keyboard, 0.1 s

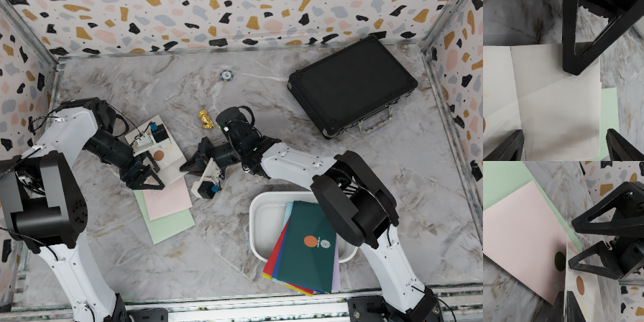R -141 779 296, -90 40 -17, -43 -82 36, 2. L -209 783 277, 64 73 -24, 34 -54 -77, 72. Camera 828, 0 93 38, 100 0 0

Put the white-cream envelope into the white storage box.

R> d4 r14 w1 i2 q1 x2 L> a6 r11 s3 i2 j1 z14
